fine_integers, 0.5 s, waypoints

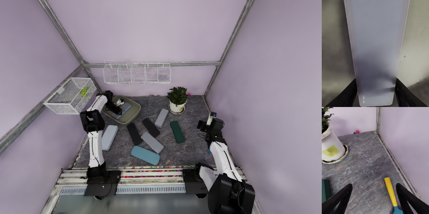R 310 -413 143, 77 -26 -59, -32 -95 0, 89. L 509 346 33, 8 -14 -99, -53 -84 8, 68. Camera -54 -63 794, 63 -1 -77, -2 -100 0
30952,-41338,14301,26407,-4254,13455,8940,50861,34602,3280,29028,-8284,1754,6770

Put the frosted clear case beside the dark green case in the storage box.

30942,-41333,14308,26395,-4272,13447,8940,50844,34710,3414,29052,-8266,1763,7991
